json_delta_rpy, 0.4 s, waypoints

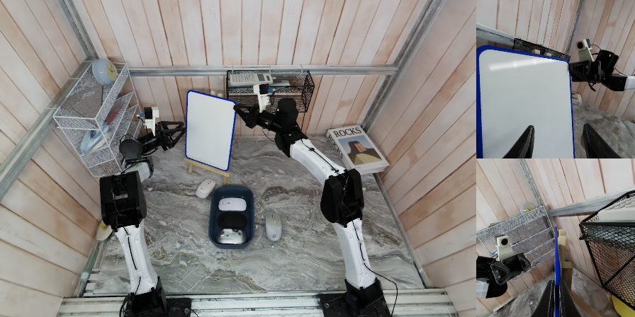R 576 45 338, 49 87 9, 82 -42 -39, 4. L 529 248 292, 39 -90 19, -90 -34 26, 49. Camera -104 60 881, 63 -2 -77, -3 -100 0

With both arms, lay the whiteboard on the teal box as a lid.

{"right": {"position": {"x": -5.1, "y": -5.4, "z": 35.0}, "rotation": {"roll": 1.7, "pitch": -0.6, "yaw": 2.2}, "grip": 0.00}, "left": {"grip": 0.54}}
